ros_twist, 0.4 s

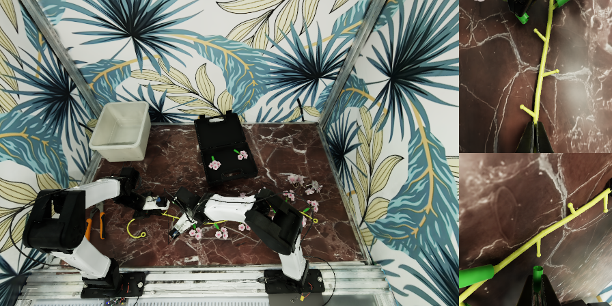R 245 62 28, 34 29 -89, 56 70 44, 9. L 248 194 15, -6 -56 -83, -99 11 0, 5. Camera -99 -74 880, 60 -2 -80, -2 -100 1

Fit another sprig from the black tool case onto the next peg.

right_twist: {linear: {x: -0.012, y: 0.017, z: -0.005}, angular: {x: 0.00, y: 0.00, z: 0.00}}
right_gripper: {position: 0.003}
left_twist: {linear: {x: 0.000, y: 0.000, z: 0.000}, angular: {x: -0.01, y: 0.00, z: 0.00}}
left_gripper: {position: 0.000}
